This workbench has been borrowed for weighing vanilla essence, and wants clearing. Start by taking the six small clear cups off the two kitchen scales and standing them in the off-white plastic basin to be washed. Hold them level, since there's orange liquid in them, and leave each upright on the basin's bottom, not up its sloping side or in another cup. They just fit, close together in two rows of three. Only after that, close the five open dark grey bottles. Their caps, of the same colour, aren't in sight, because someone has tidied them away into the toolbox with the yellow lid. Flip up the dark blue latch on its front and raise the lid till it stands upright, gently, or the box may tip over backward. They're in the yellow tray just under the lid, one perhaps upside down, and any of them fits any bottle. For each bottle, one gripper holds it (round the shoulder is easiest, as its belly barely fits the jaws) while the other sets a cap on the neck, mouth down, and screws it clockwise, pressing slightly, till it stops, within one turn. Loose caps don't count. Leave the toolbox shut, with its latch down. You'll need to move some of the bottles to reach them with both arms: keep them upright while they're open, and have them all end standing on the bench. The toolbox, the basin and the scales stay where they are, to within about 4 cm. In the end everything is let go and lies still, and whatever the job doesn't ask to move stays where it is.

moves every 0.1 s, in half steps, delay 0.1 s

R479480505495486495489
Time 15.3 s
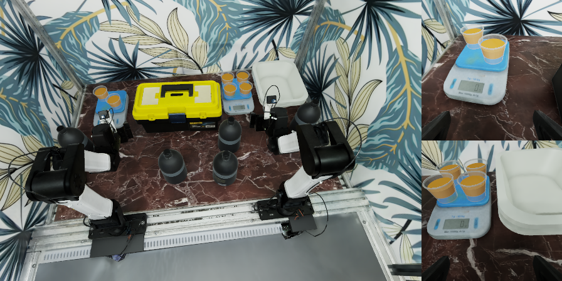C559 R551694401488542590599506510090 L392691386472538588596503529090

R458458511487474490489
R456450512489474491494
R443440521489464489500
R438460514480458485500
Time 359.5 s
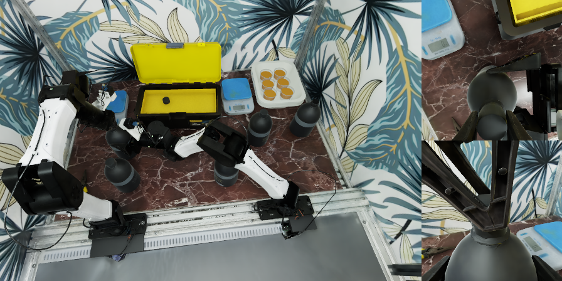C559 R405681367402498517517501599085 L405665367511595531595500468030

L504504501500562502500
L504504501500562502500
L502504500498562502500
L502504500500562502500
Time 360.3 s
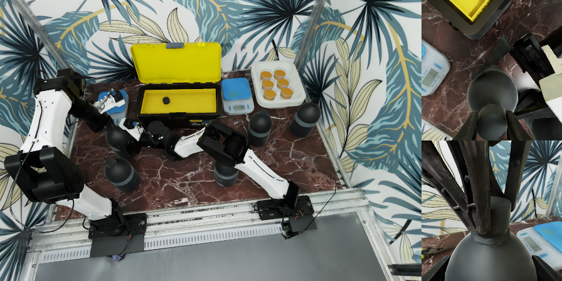C559 R405681367402498517517501599085 L406665366524595520564500423030

L500504500500530500500
L500504502500518500500
L499502504500510500500
L499502504500508500500
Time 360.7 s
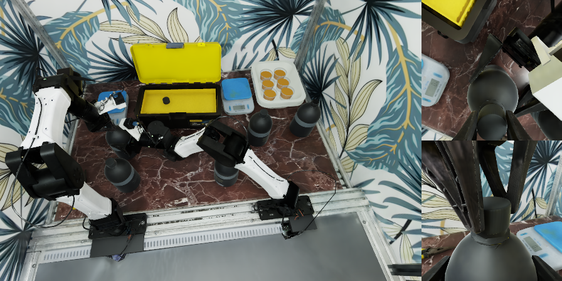C559 R405681367402498517517501599085 L406665366525595518556501417030

L499504504
L499502504
L499502504
L499502504
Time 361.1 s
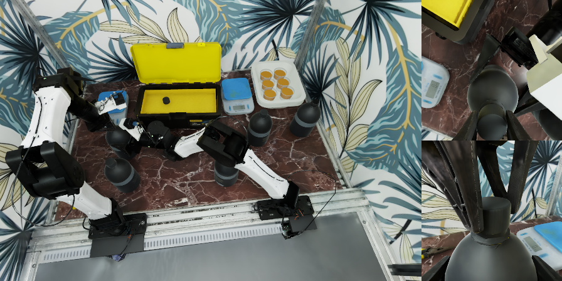C559 R405681367402498517517501599085 L406665366526595517553501415030

L500502502
L500502502
hold
hold
L500502500498498498515
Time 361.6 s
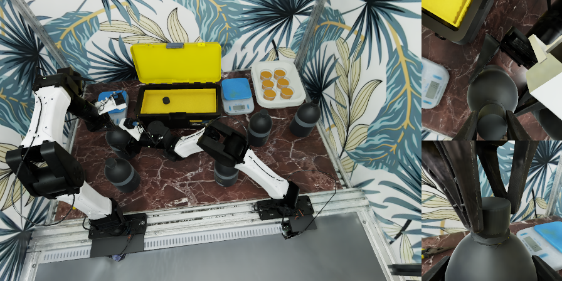C559 R405681367402498517517501599085 L406665366526595517553501415030

L500502500498498498515
L500502500500498498510
L503492492
L503488490
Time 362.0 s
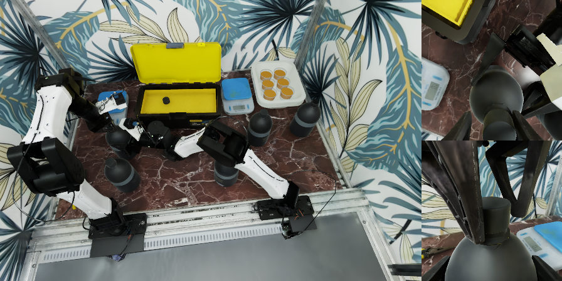C559 R405681367402498517517501599085 L406667368526595516553500415044

L505488491
L505486493
L505488493
L505492495493490509500
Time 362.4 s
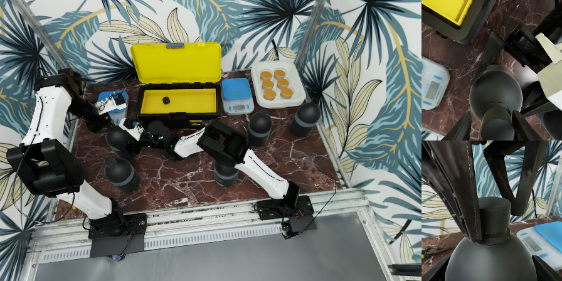C559 R405681367402498517517501599085 L406666367526595518553502415044

L505496495484480518500
L501498494477470525500
L496494497474464531500
L486500498470458532500
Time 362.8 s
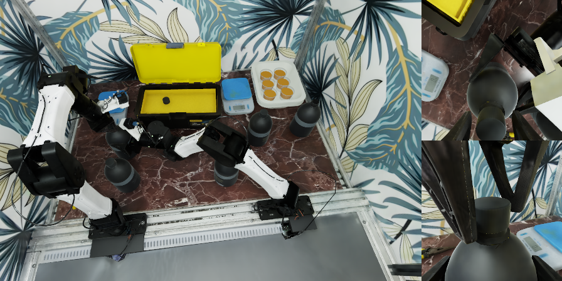C559 R405681367402498517517501599085 L407664367516598515561502421044

L484508496465456534500
L485512494471426522500
L485510490478394513500
L487506492485370506500
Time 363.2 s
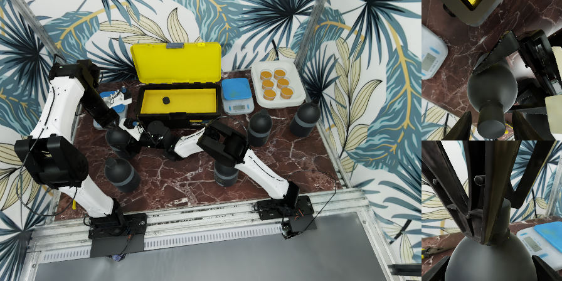C559 R405681367402498517517501599085 L407665367503600505581500441044

L490504497489358505500
L494504501492354503500
L494506503494350501500
L495506505494350501500
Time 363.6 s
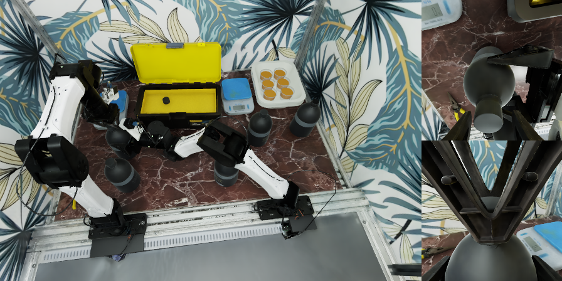C559 R405681367402498517517501599085 L405665366502600504600498497044

L497506506494348501500
L497506508494348501500
L495506507494348501500
L495506505494348501500
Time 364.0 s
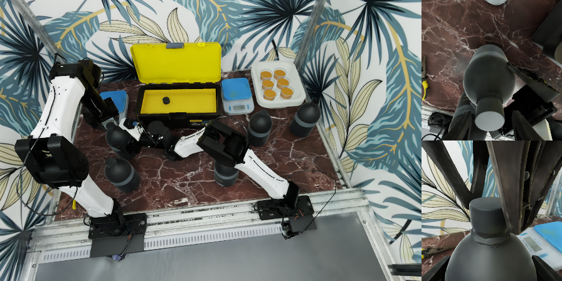C559 R405681367402498517517501599085 L404665366501600503571497570044

L495506505494348501500
L495506505494348501500
L495506505494348501500
L495508505494348501500
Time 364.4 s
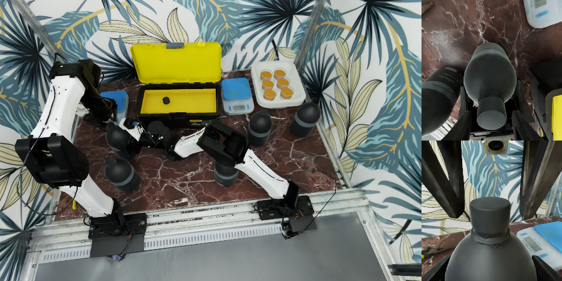C559 R405681367402498517517501599085 L404665365501600503516497599044

L493508505494348501500
L493508505494390501500
L493508505494430503500
L493508505494464503500
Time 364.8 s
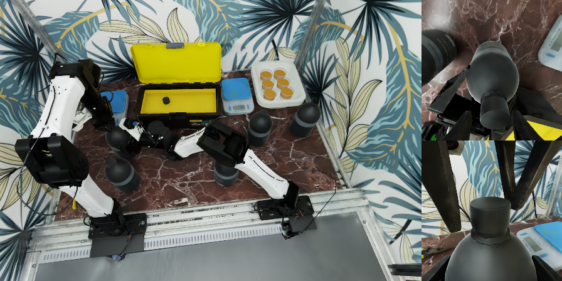C559 R405681367402498517517501599085 L404665364502600503452498588044

L493508505494480503500
L493508505494490503500
L493508505494494503500
L494508501494498503500
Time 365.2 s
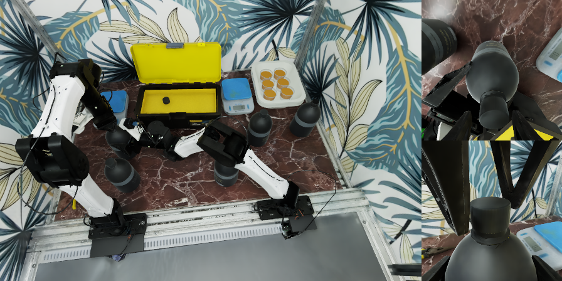C559 R405681367402498517517501599085 L404665365502600503445499583044

L494504497496500503500
L495500493
L497498496
L499498496
